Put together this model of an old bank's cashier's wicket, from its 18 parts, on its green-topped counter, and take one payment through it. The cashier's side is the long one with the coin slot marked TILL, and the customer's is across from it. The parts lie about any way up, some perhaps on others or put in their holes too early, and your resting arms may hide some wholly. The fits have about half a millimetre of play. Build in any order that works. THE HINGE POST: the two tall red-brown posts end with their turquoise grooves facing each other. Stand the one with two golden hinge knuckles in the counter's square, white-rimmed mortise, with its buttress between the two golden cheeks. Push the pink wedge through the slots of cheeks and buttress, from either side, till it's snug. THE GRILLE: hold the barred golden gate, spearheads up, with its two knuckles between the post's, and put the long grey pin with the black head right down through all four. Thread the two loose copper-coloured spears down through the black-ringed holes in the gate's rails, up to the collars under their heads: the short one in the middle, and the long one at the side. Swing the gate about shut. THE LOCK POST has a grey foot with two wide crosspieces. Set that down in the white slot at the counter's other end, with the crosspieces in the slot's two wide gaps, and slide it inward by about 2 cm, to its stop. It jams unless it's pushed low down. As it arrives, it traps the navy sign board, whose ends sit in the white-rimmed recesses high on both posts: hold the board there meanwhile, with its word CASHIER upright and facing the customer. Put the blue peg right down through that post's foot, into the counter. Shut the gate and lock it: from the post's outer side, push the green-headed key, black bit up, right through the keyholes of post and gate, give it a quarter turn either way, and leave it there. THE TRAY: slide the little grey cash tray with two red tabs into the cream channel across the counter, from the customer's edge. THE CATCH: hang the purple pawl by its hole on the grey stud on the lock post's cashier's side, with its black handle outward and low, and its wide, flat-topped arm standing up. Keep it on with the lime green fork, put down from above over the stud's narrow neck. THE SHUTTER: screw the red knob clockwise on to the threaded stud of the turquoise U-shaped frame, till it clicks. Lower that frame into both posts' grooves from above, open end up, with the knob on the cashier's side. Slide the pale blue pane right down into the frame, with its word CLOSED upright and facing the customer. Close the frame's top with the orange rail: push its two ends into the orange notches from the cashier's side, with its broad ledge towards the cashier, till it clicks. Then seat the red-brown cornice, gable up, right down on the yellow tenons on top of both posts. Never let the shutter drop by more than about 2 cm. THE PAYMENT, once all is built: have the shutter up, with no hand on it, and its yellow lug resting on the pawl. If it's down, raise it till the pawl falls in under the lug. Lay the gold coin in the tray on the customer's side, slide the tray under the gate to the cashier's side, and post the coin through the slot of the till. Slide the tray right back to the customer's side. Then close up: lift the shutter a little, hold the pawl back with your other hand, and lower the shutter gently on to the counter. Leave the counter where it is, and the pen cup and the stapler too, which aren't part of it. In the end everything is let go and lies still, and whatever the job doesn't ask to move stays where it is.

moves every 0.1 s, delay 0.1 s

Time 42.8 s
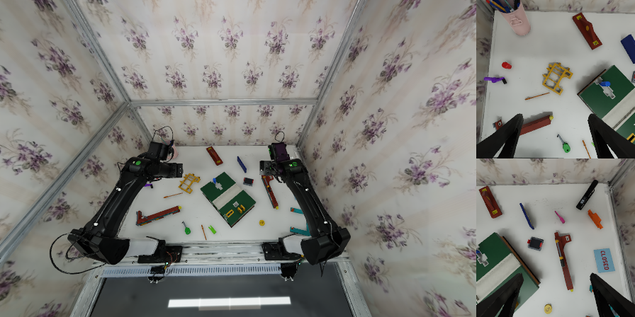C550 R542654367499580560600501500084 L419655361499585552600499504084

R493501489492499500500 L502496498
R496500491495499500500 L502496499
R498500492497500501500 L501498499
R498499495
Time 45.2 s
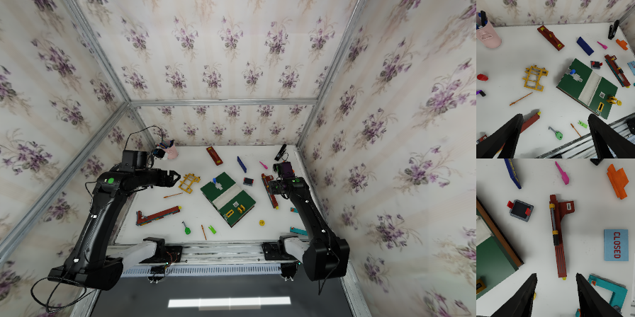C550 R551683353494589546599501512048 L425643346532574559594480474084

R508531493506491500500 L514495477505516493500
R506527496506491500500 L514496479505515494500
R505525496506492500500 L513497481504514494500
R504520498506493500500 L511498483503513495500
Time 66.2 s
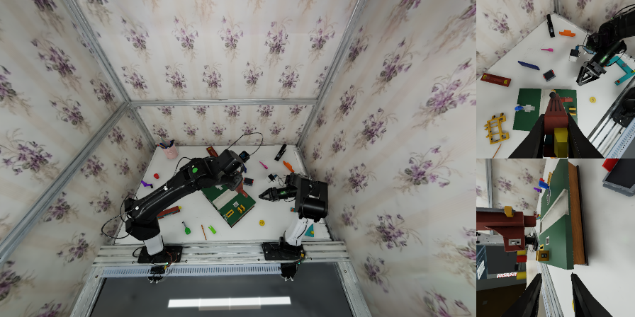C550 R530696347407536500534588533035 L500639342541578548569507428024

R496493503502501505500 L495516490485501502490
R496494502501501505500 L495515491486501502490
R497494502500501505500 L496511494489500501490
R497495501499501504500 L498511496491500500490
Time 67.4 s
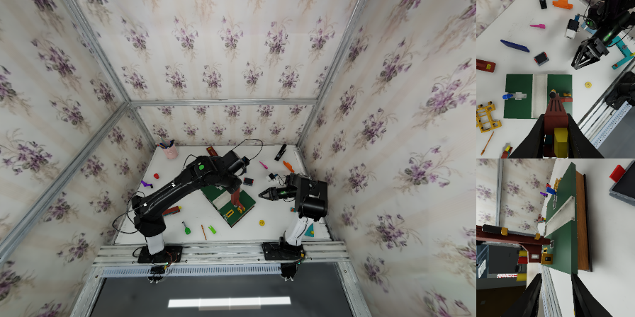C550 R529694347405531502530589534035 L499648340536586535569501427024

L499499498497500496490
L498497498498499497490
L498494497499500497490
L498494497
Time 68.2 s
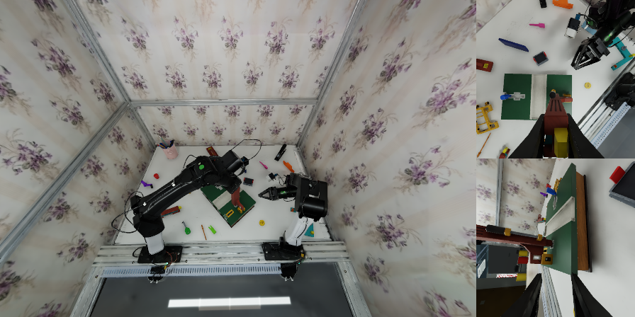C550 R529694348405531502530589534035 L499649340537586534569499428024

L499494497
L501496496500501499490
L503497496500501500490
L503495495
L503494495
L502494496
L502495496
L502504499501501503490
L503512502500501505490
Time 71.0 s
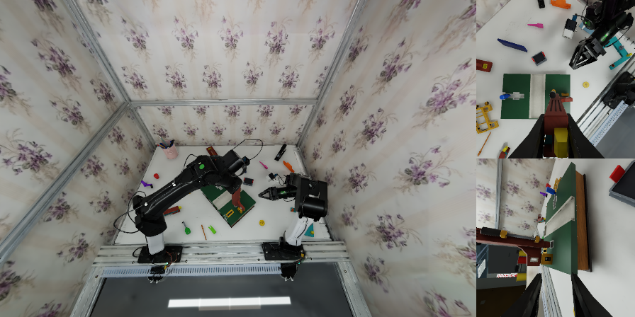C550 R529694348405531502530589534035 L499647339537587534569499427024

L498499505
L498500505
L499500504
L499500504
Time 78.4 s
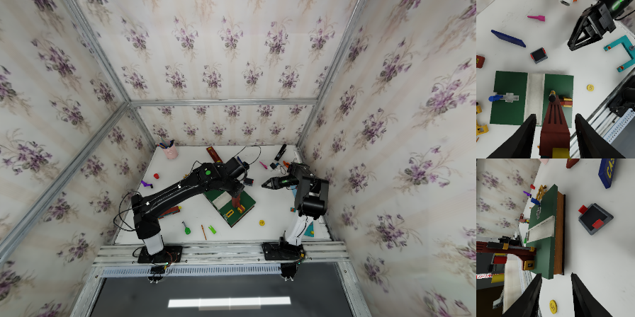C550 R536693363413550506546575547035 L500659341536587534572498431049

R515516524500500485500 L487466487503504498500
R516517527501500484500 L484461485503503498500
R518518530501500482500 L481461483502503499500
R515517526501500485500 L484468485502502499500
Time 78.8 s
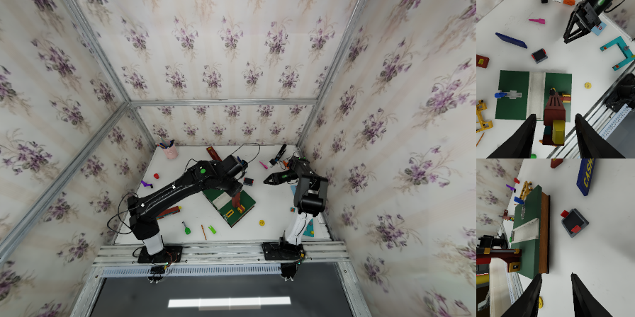C550 R541694371422562508557565551035 L498652339537586534571498430049

R517517529502501483500 L479468489503503499500
R518517531503502481500 L473469493502504499500
R515515528502501485500 L476471495503504499500
R516515530503502484500 L469468500503507494500
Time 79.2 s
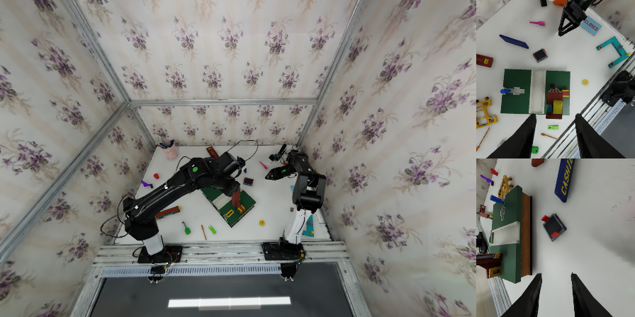C550 R545696381433574511566552554035 L495645337538586534570497429049

R517516531503502483500 L462469505503509490500
R515515529502502485500 L464473506503510490500
R515514532503502484500 L466474504505512488500
R515515534503503482500 L469477501505516487500
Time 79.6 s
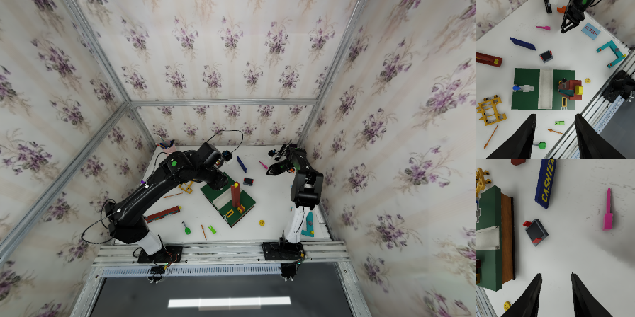C550 R549696390446583516573537557035 L482638340545582534568493427049

R514515530503503484500 L475483499505515489500
R512515531504503483500 L472483498507515488500
R512515532504503482500 L471485494508517487500
R512513531504503484500 L475487491507517489500
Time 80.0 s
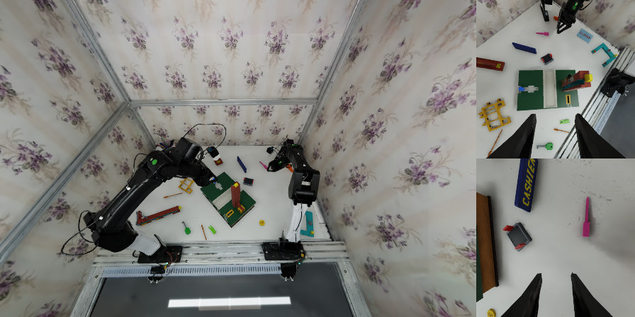C550 R551697398460589520579522558035 L470637342555578530561487422049

R509514533504503483500 L472487491509516488500
R508515534504503482500 L472491488510517487500
R506515531504503483500 L475496486508515488500
R504523524503503488500 L474496486510513487500
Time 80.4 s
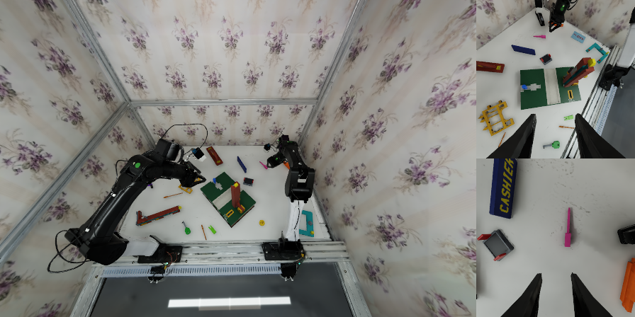C550 R552698407474593525580506559035 L457638342564571529555484418049

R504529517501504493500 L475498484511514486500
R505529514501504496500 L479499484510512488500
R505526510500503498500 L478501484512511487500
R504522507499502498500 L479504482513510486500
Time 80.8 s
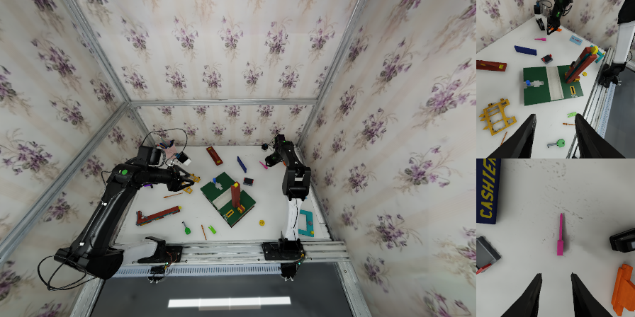C550 R552701410479594527581501558035 L449641340571564530551483416049

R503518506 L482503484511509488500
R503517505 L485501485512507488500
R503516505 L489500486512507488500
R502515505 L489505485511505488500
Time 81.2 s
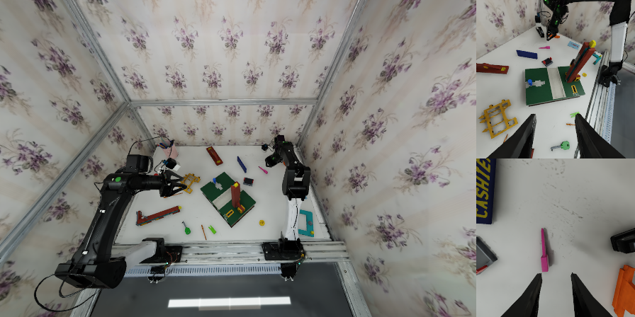C550 R552702410480594527581501558035 L440645337577555533549483415049

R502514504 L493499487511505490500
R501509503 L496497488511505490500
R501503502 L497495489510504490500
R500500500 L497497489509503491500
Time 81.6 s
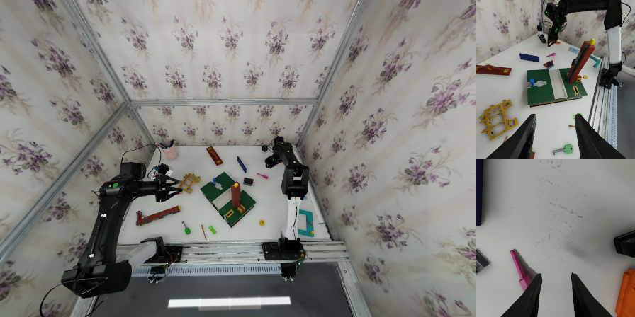C550 R553706412481595526582500557035 L435648336580547537549484414049

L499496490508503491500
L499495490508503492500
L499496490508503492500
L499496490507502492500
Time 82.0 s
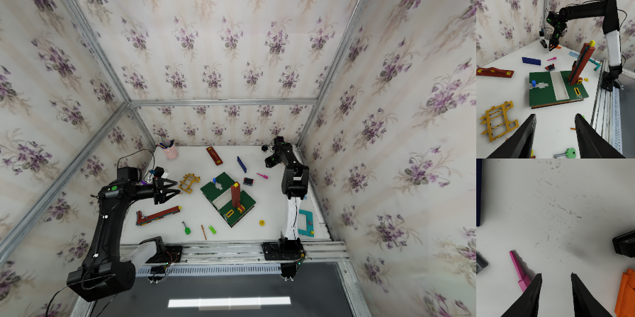C550 R553706412481594527582500557035 L432650336582540541550485414049

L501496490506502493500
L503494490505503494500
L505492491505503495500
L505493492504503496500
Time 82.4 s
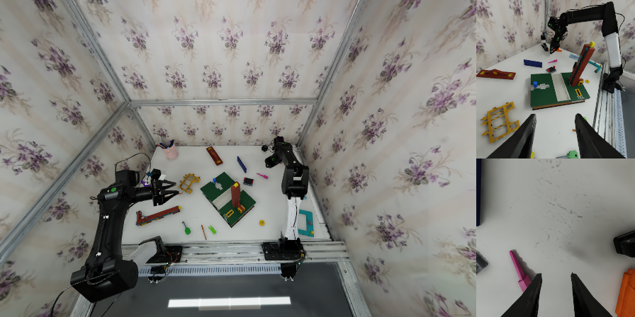C550 R553706412481595527582500557035 L431651335583537542550486414049

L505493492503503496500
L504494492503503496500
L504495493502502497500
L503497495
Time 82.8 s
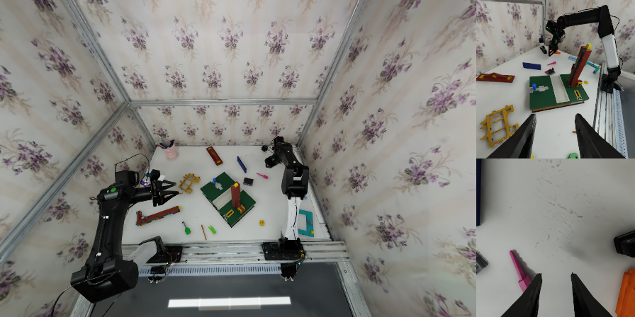C550 R553706412481595526582500557035 L432649334584534541548488413049

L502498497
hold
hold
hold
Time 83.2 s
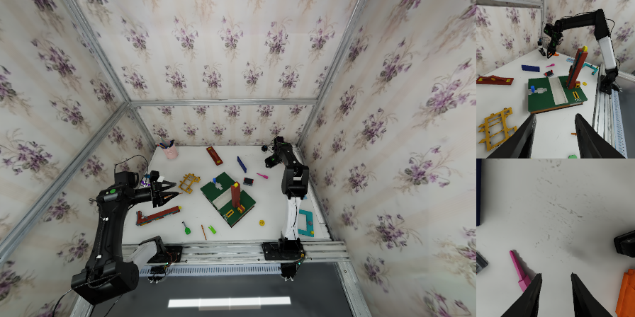C550 R553706412481595526582500557035 L433649333585533541547488413049

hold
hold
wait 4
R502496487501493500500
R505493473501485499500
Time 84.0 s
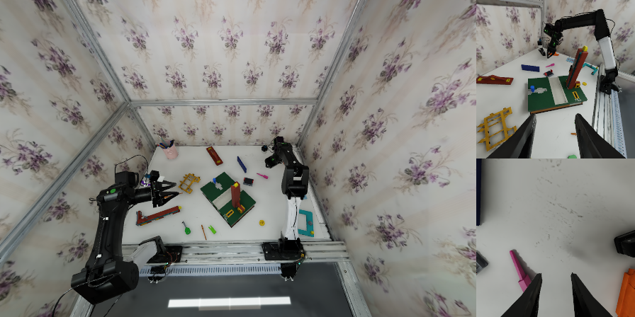C550 R553707411481595526582501557035 L433649333585533541547488413049

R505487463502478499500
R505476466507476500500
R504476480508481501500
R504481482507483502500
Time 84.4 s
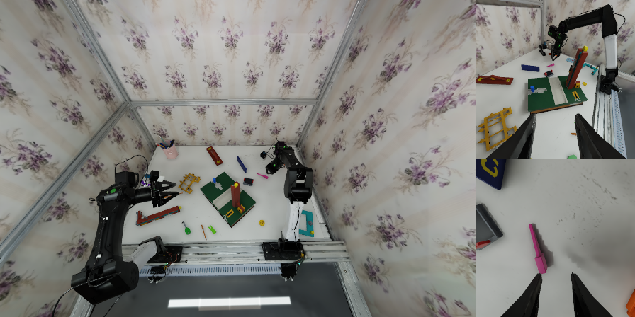C550 R552706398478596519570502571035 L433649333585533541547488413049

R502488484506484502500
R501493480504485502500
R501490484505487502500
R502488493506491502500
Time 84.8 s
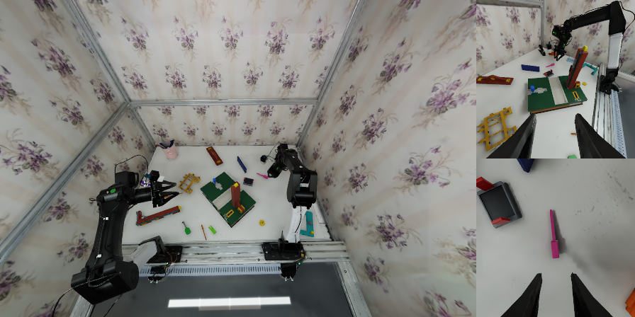C550 R553705391475595517559502581035 L433649333585533541547488413049

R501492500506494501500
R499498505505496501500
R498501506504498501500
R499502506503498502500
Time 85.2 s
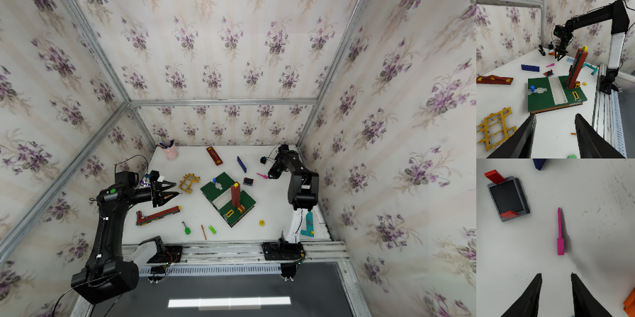C550 R552704389473595518555500584035 L433649333585533541547487413049

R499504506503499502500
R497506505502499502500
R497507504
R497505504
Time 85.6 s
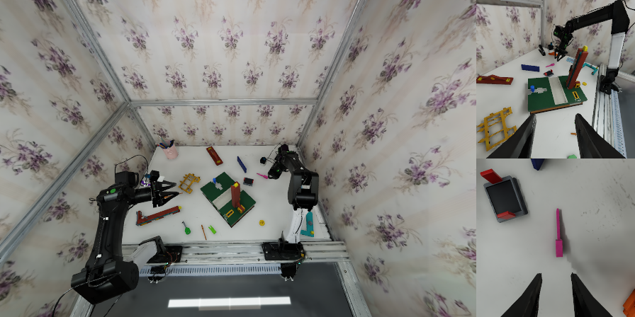C550 R552705390473595519555499584035 L433649333585533541547487413049

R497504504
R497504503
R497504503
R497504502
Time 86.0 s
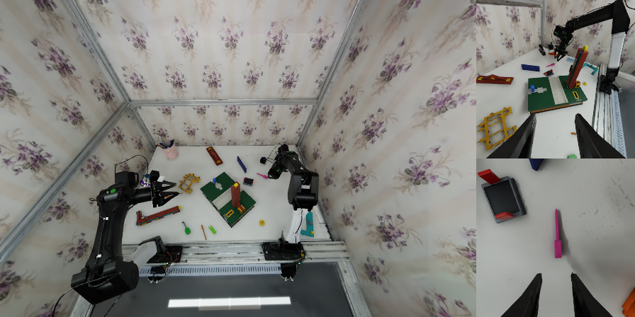C550 R552705391473594520555498584035 L432649333585533541547487413049

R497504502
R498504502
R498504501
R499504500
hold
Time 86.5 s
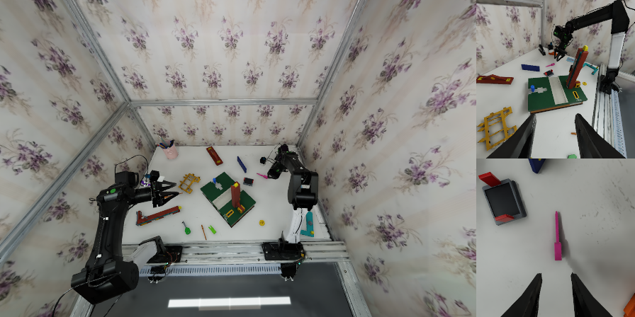C550 R552706391472594520554499584035 L432649333585533541547487413049

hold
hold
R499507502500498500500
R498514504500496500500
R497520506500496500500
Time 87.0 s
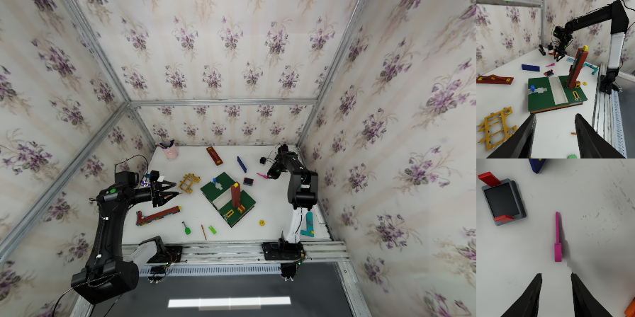C550 R551707391471594520553499585035 L432649333585533541547488413049

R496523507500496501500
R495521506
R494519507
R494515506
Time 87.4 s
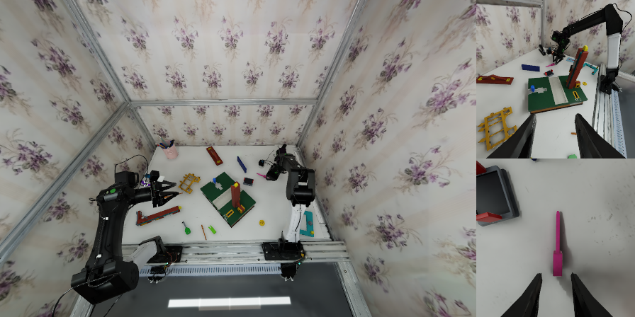C550 R550716393470594517550500586035 L432649333585533541547488413049

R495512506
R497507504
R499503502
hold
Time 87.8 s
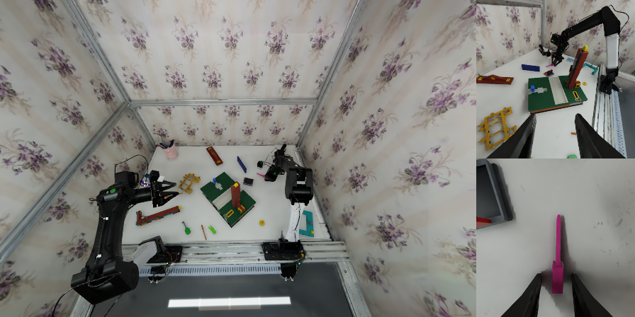C550 R549718394469593518549499587035 L432649333585533541547488413049

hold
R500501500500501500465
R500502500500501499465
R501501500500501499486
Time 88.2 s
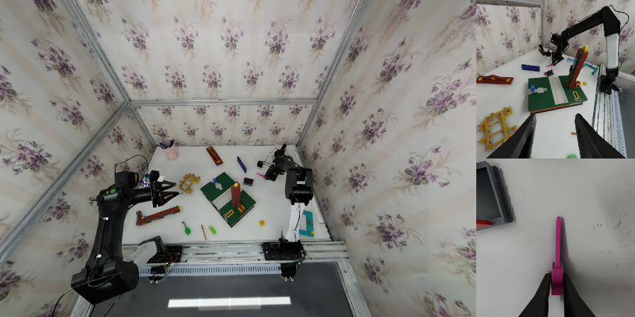C550 R548718394469593518549499587011 L432649333585533541547488413049

R501501500500501499490
R502501500500501499490
R501501500500501499490
R501493499
R501484499
R501475499
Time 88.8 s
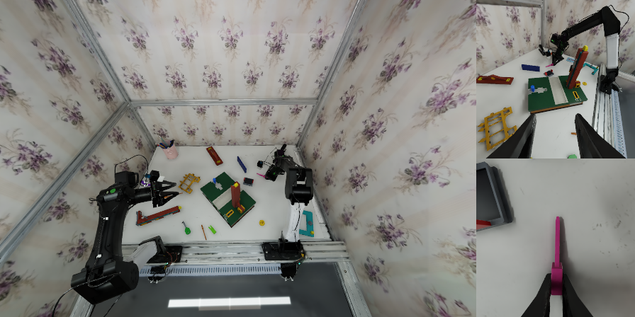C550 R548718394469593519550499587011 L432649333585533541547488413049

R502467500
R502467501
R502469504
R502473504503500500490
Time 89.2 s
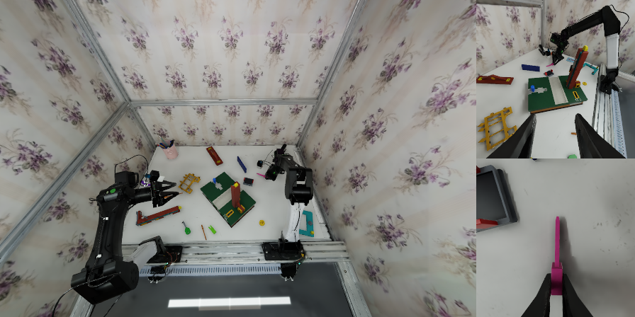C550 R548717393470594516550501587011 L432649333585533541547488413049

R502475504504500500490
R502475505504500500490
R502475506505500500490
R501477506505500500490
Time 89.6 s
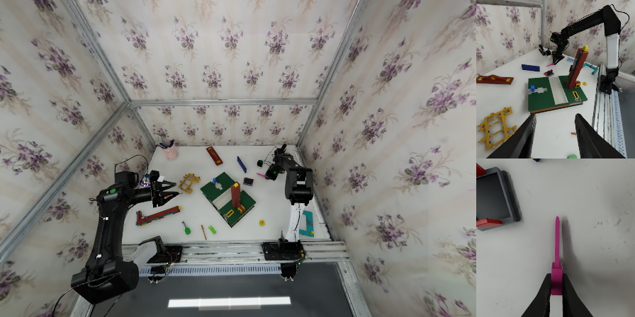C550 R548715393470594516550502587011 L432649333585533541547488413049

R501484504503500500490
R501494501
R501502499
R501505498
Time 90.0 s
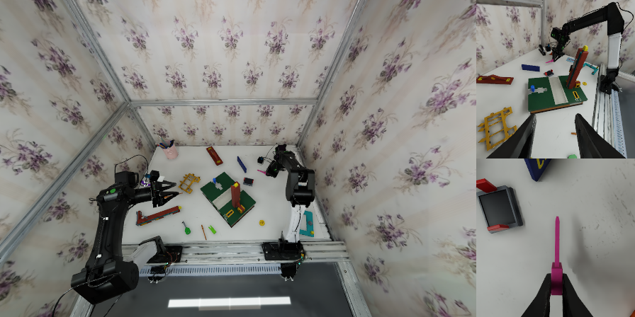C550 R548709395470593520550498587011 L432649333585533541547488413049

R501505499
R501505500
R501505500
R501505500
R500504500
R500504500
R500504500
R500504500
R497496488500496500490 L507497506498503501500
R494486475501491500490 L515494512496506503500
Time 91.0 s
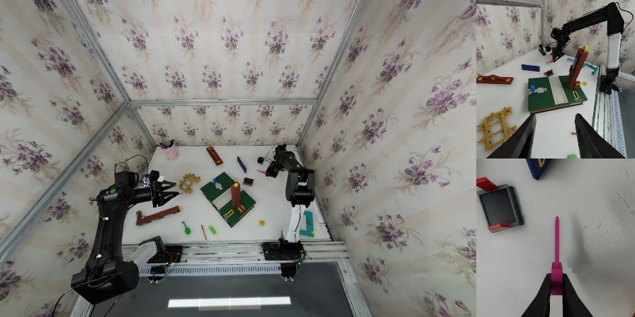C550 R548709394470593519550498587011 L433649333585533541547487413049

R492477464501487501490 L520491517494508504500
R489467459503484502490 L522495521493507506500
R486462459505483502490 L521501525492506507500
R484468458504482503490 L521505524492505507500
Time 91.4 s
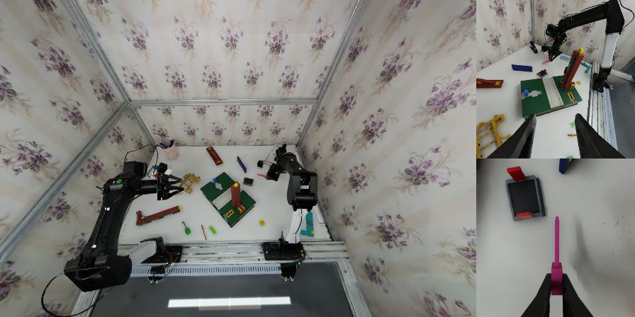C550 R548706385469594515541499591012 L440646337588538529538482409049

R482475455502480503490 L524510526492505508500
R480479454501478503490 L528514526492505509500
R482483459501481503490 L525513522494504508500
R482483462501481503490 L525516521494503509500
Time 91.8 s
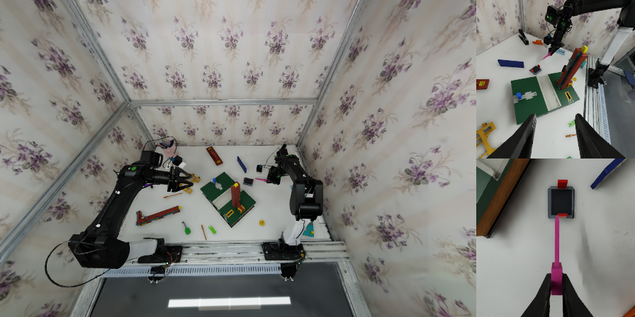C550 R544698373465593511522497597012 L450649345587548514529474408049

R482484463502480503490 L527518521494503510500
R484486466501481502490 L526518519495503509500
R483488466501481502490 L528522518494502509500
R484489468501480503490 L528524516494502509500
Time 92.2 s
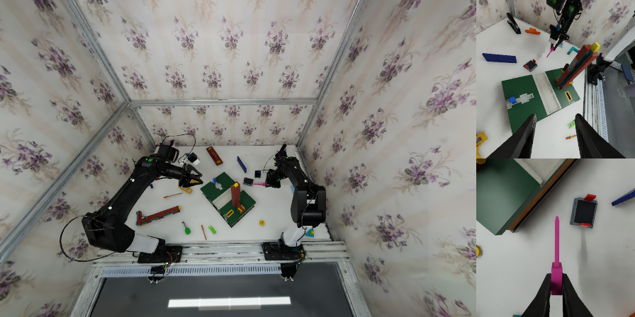C550 R540695365463593506506495600012 L459655350583556505527468409049

R485491469501482503490 L528521515495502509500
R485492471500481503490 L530524515495502509500
R484492471500480503490 L530526513494501509500
R484493473500481503490 L529526511494501509500
